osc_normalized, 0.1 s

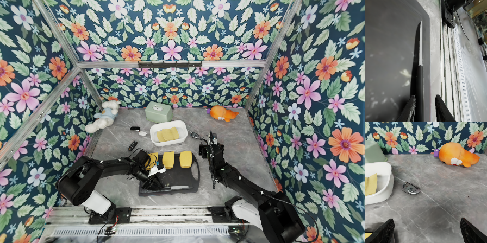R 328 -213 140, 90 1 -43, 1 -100 -1, 86. L 124 62 41, -39 -77 -51, -76 -5 65, 28. Camera -112 -63 889, 63 0 -78, -1 -100 -1

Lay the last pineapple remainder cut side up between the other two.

[0.000, 0.000, 0.000, 0.000, 0.000, 0.000, -0.86, 0.022, 0.013, 0.050, 0.005, 0.009, -0.001, 0.40]
